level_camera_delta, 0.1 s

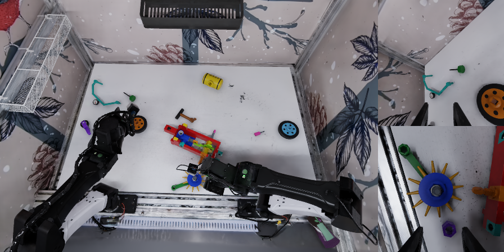R 62 814 190, -37 90 22, 31 -11 95, 46. L -276 716 429, -9 31 95, 69 70 -17, 28. Camera 908, -1 89 45, 100 1 0

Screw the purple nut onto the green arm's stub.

R504496497500468490499 L500500500500500500499
